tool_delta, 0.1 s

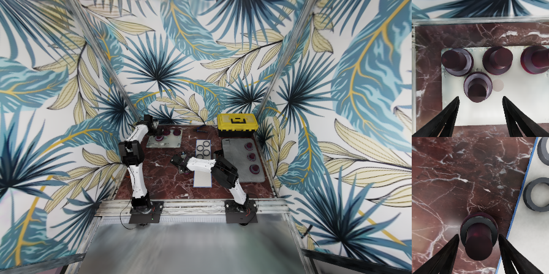R -134 850 363, -10 93 36, 96 0 27, 65. L -415 801 658, 1 90 44, 100 -1 -1, 70. Camera 888, 1 79 62, 100 -2 0

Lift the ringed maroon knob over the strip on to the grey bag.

R500500500500500500499 L505492500501502500502
